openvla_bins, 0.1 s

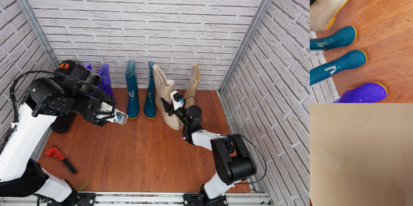R 62 -33 814, -59 -70 39, 80 -55 24, 53. L -161 34 593, 37 22 90, -36 93 -8, 60. Camera 868, 4 -64 -77

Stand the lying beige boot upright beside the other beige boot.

131 124 135 126 132 135 34 128 128 128 128 128 128 164
